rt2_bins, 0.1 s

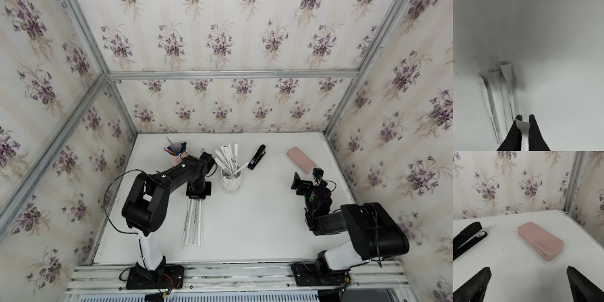R 364 -314 118, 98 -13 -17, -14 -99 -4, 84. L 298 159 45, -4 0 -100, 0 -100 0, 6. Camera -126 51 877, 65 -1 -76, -2 -100 0

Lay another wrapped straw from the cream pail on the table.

0 128 128 128 128 128 128 0 128 128 124 128 128 128 239
